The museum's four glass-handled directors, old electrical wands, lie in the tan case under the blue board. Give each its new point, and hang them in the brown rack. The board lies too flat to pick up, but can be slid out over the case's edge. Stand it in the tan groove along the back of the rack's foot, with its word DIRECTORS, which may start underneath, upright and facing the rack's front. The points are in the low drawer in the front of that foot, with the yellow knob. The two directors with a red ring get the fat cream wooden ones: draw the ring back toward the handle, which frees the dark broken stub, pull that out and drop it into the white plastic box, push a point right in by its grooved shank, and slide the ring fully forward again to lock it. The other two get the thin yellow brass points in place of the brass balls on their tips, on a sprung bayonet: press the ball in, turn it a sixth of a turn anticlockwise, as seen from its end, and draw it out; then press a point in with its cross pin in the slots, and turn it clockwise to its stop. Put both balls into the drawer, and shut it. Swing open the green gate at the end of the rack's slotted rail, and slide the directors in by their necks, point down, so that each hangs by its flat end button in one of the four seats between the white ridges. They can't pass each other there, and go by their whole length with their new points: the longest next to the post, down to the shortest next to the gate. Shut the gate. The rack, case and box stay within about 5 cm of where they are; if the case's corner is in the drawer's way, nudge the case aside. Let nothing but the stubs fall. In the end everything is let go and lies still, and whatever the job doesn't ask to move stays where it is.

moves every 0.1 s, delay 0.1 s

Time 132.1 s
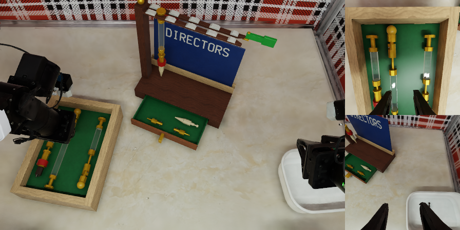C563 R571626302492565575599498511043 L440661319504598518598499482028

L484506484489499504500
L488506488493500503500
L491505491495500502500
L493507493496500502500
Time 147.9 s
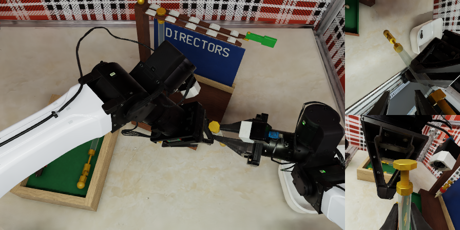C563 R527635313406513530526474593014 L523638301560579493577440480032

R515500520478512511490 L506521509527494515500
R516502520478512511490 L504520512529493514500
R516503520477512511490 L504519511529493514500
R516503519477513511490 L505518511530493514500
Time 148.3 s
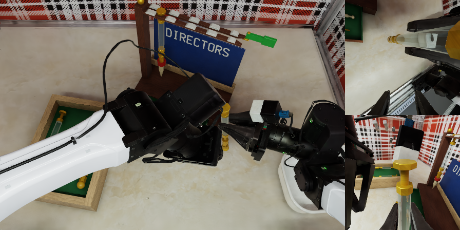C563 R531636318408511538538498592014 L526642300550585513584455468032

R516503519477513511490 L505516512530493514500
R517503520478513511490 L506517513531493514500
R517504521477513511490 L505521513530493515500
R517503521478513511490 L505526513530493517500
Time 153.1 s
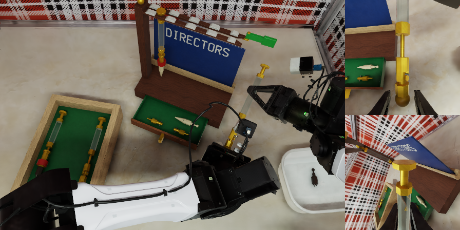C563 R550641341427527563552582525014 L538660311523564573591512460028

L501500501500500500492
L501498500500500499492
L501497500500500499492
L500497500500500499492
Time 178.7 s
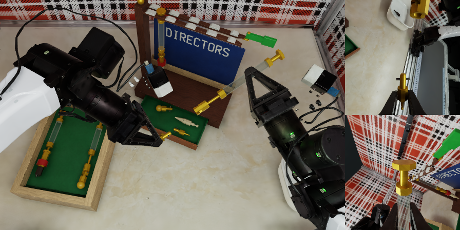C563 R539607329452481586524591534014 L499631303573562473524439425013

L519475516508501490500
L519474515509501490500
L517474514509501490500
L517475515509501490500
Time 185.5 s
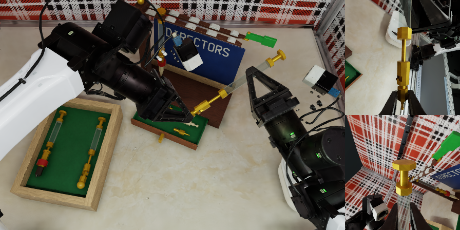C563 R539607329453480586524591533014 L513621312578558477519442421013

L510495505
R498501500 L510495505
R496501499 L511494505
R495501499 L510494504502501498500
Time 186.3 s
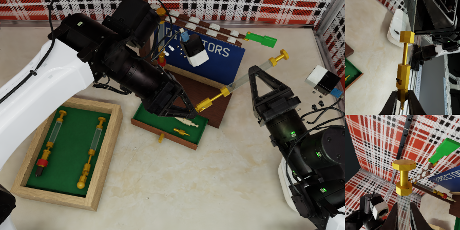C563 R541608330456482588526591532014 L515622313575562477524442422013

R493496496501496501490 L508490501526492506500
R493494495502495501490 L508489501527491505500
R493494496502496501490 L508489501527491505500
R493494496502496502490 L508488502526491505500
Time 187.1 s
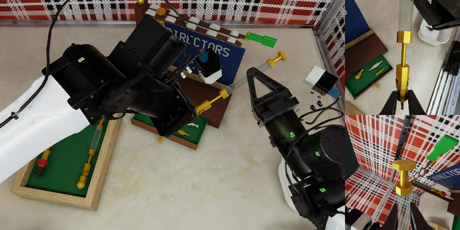C563 R540609330455483587526591532014 L514623313556580520546490412013

R496493497502498502490 L509487504527492503500
R496493497502498502490 L509487504527492503500
R496493497502498502490 L509487503527491503500
R496493497502498502490 L509486503526491503500
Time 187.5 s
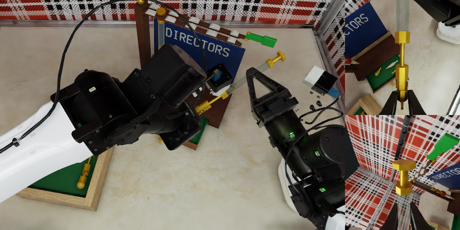C563 R540609330454483587526591532014 L514623313542578546553521418013

R496493497502498502490 L509486503526491503500
R496493497502498502490 L509486503526492503500
R497493497502498502490 L510486503526492503500
R497494497502498502490 L510486503520495499500
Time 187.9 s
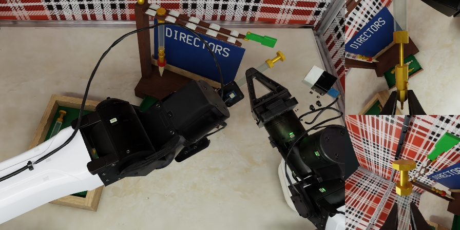C563 R540609330454482587526591532014 L514623313529571564555542428013

R498494498 L511487504513497496500
R498497499 L507491501508499494500
R498497499 L503493499506500493500
R498498499 L502495498505501493500
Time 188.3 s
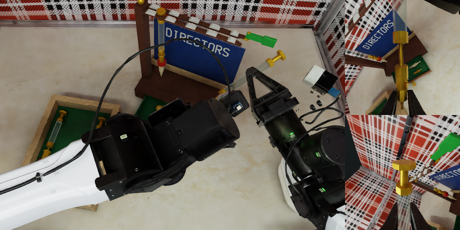C563 R539608330453481586526591533014 L514622313524565572556552435013

R499497498 L500495496503502493500
R501497499 L499496496501503493500
R502497500 L497496496499503493500
R502497500 L495497495498503494500
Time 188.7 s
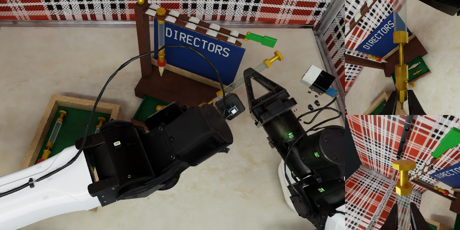C563 R538608329452481586525591534014 L513622312527564572557550435013

R503497500 L494498496498503494500
R504497501 L495499497498503495500
R504497501 L496498498499502496500
R505497502501503500490 L497498498500501497500
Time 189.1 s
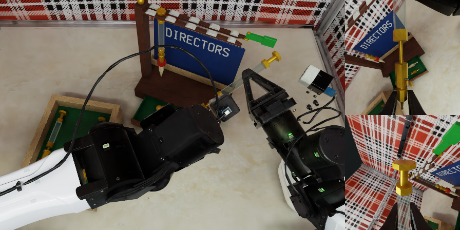C563 R538608329450481585523591534014 L512622311530564570557547433013

R505497502501503500490 L496498499
R505497501501503500490 L496498499
R504497501 L496498499
R504498501 L496499499
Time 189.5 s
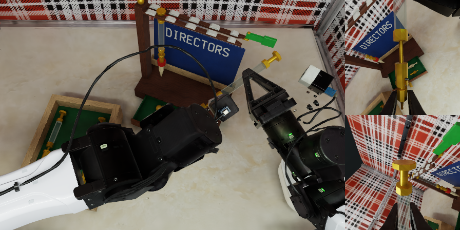C563 R538608328450481585523591534014 L512622311532563570558546432013

R503500502 L496500500
R503501503 L496501500
R503501503 L496501500
R503501503 L497501499
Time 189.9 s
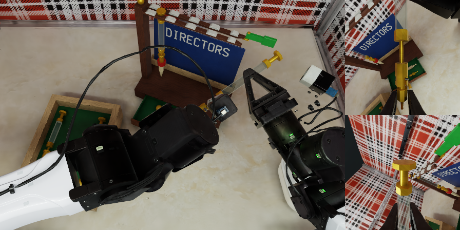C563 R538607328450480584523591535014 L512622311534563570558545432013

R502501502 L497502499
R501501502 L497502499
R502501502 L497502500
R502501502 L498502500
R502501502 L498502500
R502501502 L498502499
R502501502 L498502499
R502501502 L498502499
R502500502 L498501500
R502500502 L498501500
R502500501
R502500501
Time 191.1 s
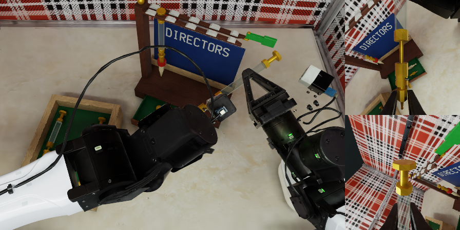C563 R537608328450480584523591535014 L512622311533563570558545432013

R502500501
R502500501
R502500501 L499501500500500501522
R502500501 L499500500500500501522
L501498501500500499514
R490499495500494500490 L505494503501500496500
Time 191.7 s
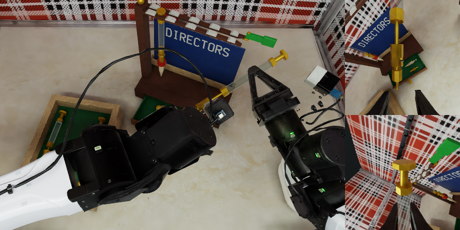C563 R541608330457480588526591533014 L510624310530566569555547431033

R488499494500492500490 L507493503502500495500
R489499494500492501490 L507492503502500495500
R491499495500494501490 L506493502502500496500
R493499496500495501490 L504495502501500497500
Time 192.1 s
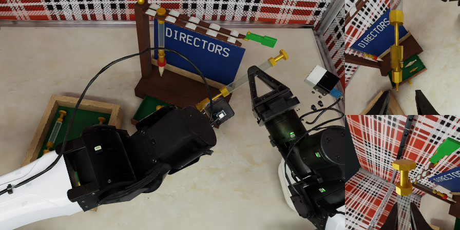C563 R540608330455481587526591533014 L510623310532565569556546431034

R496499498499497501490 L499490494
R497499498 L494485487
L486481481499498499500
L479479477498497500500
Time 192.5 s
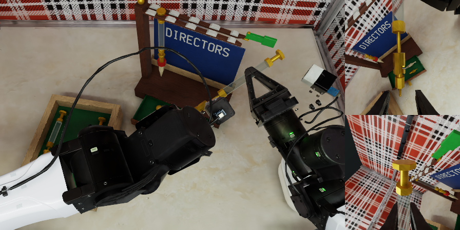C563 R539608329453481586524591533014 L510620307534564569556545430034

L468492489494492500500
L459508501491488502500
L455522508488486503500
L466525507489489504500
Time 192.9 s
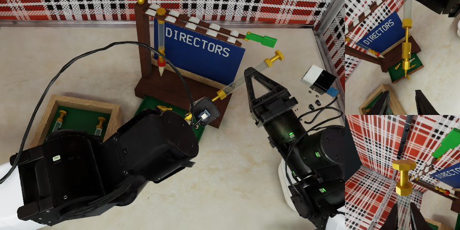C563 R539608329452481586524591533014 L501616306532566568563540433034

R503501503500504496490 L467529505488490504500
R504503505500507492490 L467529505487491503500
R506504506500509488490 L459532508485489503500
R506504505501508489490 L468525505488491502500
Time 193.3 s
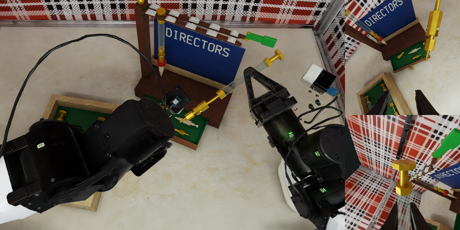C563 R538608330454483587528590532014 L491623309523573564569534436034

R507506506500509487490 L470525503487492502500
R507507507500510486490 L469528503486491502500
R507507508500511484490 L461532505484489502500
R507506507500510487490 L469526502487492502500
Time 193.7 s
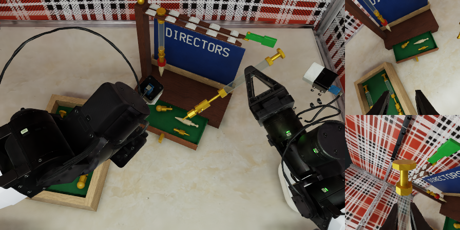C563 R539608331458487590538587531014 L483628312519578559575528440034

R508507507500510486490 L470525500487493502496
R508508508500511485490 L469526501486492501500
R508509509499512483490 L462531504484490502500
R507508507499510486490 L470526501486493503500
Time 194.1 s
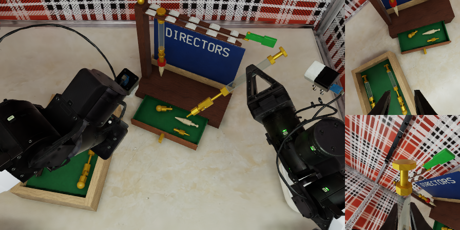C563 R541609332465491593552581527014 L471634316513585552583520448031

R508509508499510486490 L472526499486494502500
R508510508499511485490 L471528500485494502500
R508509509499512483490 L463533502483492502500
R507508508499509486490 L471529500485494503500
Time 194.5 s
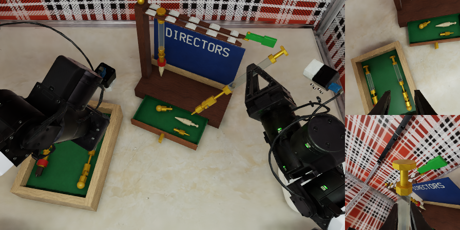C563 R542610333471495596562575523014 L462638318510588546587515453031

R508507508500510486490 L473531498484495503500
R509507508499511485490 L472532499483494502500
R508508508499512484490 L464536501481492502500
R507506507499509487490 L472530498484494502500
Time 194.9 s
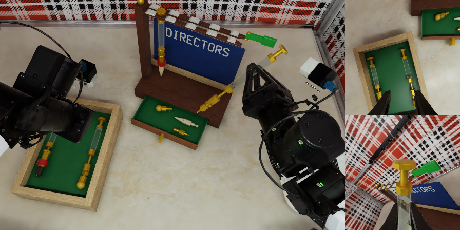C563 R543612335478498598572567517014 L452644322506592538591510461031

R508506507500510486490 L474530497483495501500
R509507507499510485490 L472530497482494501500
R508507508499511483490 L466533500481492500500
R507504506500509487490 L473526498484494501500
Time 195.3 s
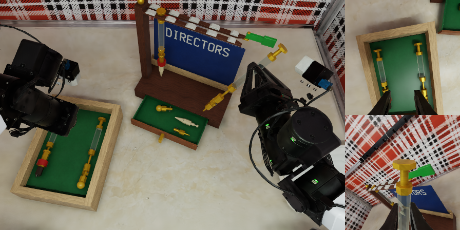C563 R545613337487501599582557510014 L440653324502597525595506471031

R508505506500510486490 L476523499485495500495
R509505507500511485490 L475522501485494499495
R509504508500512484490 L472525503484493499500
R510503509501514481490 L476533501486494499500
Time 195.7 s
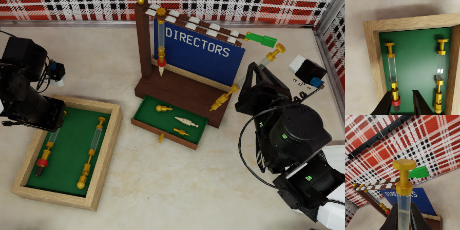C563 R546616339495504600589546502014 L431659327500599516598503479026

R512502509502516479490 L486537498489497499500
R513502510502517477490 L496528496492499499500
R514501510501518476490 L499521493493500499500
R515500509502518477490 L500513493494500499500
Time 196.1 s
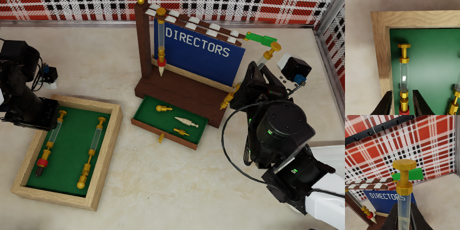C563 R548618341507504600595529492014 L428665328500599511598502482026

R515500509502518477490 L500511491493500499500
R514503510502517479490 L499512489493500499500
R513506511501516480490 L499511489492500499500
R511511513502512486490 L499510489493500499500
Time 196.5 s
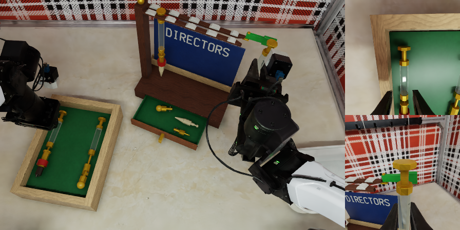C563 R550621345524500597597505476014 L428667329500599511598502482026

R510513515502508491490 L500507492495500500500
R509511512502505495490 L500503494497500500500
R505509510502504497490 L500501496
R499507509502502498490 L500501497
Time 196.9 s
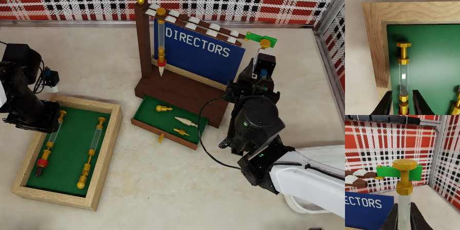C563 R551624349528497596596499472014 L428668327501600507598501482026

R498507507
R497505507
R497503507
R498503506
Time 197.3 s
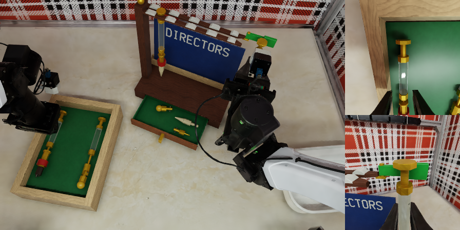C563 R550625351529495596596500471014 L428669327501600506598500482026

R499505504499502497490
R501507501498502497490
R501507501498501497490
R500507501498501497490
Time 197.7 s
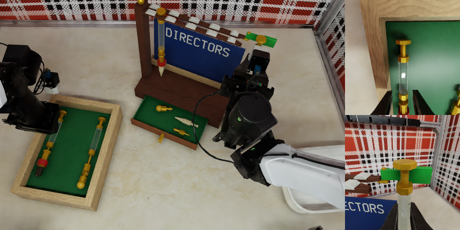C563 R549625352530495595595500470014 L428669327501600506598500482026

R500507501498501497490
R500507501498501498490
R498504502
R496502504
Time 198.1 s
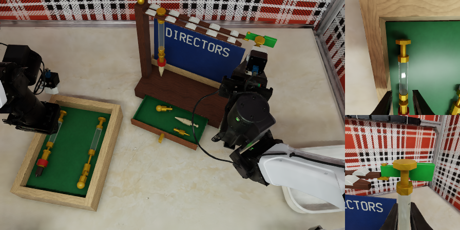C563 R549626352531496595595498469014 L428669327501600506598500482026

R495501504
R495500504
R495500504
R497500503
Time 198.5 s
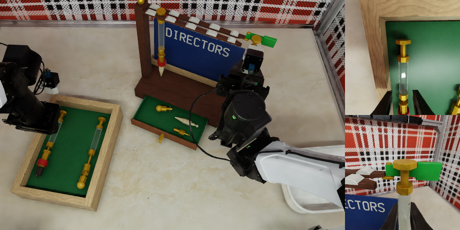C563 R548626354531496595595498469014 L428669327501600506598500482026

R498500502
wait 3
R497502502
R494503503
R492503504
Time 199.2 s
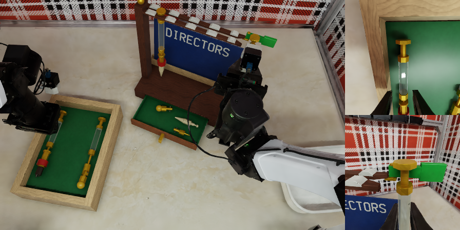C563 R547627354531496595595498469014 L428669327501600506598500482026

R492502504
R492499504
R493499504
R495499502
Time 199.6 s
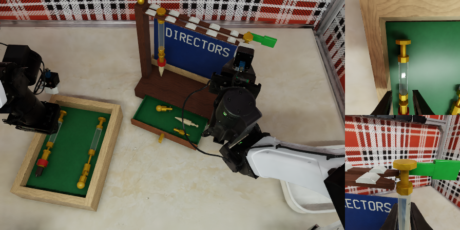C563 R543627356530496595595498470014 L428669327501600506598500482026

R496500502
R496501502
R496500502
R498501501
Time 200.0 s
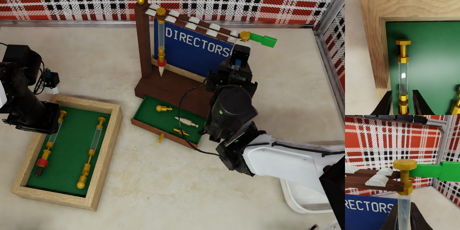C563 R542627356530496595595498469014 L428669327501600506598500482026

hold
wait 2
R496502503
R492503506
R486502508
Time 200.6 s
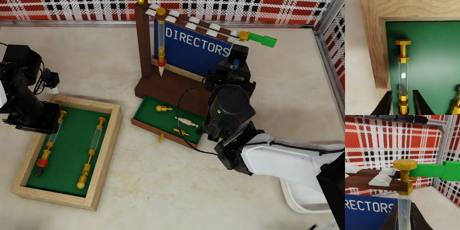C563 R541627357532496595595498468014 L428669327501600506598500482026

R483501508
R476500511
R469501515499497499490
R468503515
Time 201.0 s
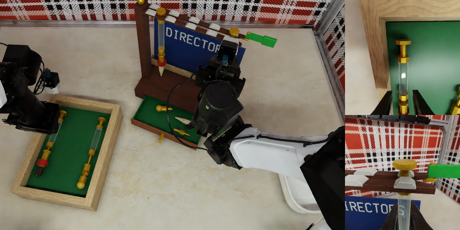C563 R534627360532495595595500468014 L428669327501600506598500482026

R469504514498499498490
R470504514498500498490
R470504515497500498490
R480505510497501497490
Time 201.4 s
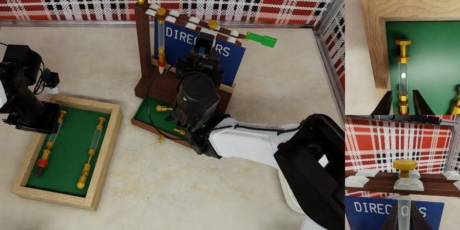C563 R524627365531494595595501469014 L428669327501600506598500482026

R483505508497501497490
R484505508497500497490
R483505509497500497490
R486505507498499497490
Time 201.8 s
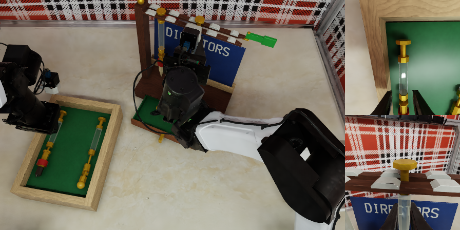C563 R517627368531494595595500468014 L428669327501600506598500482026

R488505506498500497490
R490505505498500498490
R490505505498500498490
R490506505497499498490
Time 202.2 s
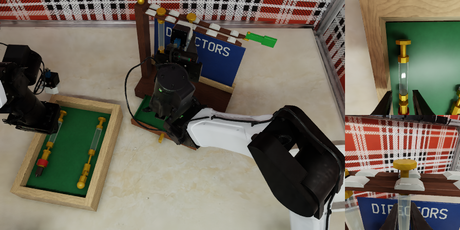C563 R514627369531494595595500468014 L428669327501600506598500482026

R493506504497500497490
R492506504497499497490
R492506504498499498490
R492506504498499498490
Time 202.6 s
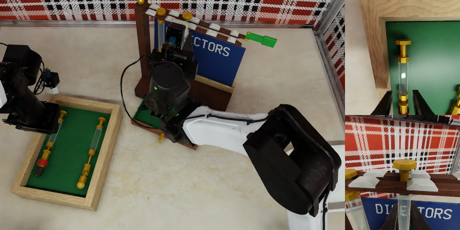C563 R512627370532494595595500468014 L428669327501600506598500482026

R494506504497499498490
R496506502497499497490
R498506502497499497490
R498506502498500498490
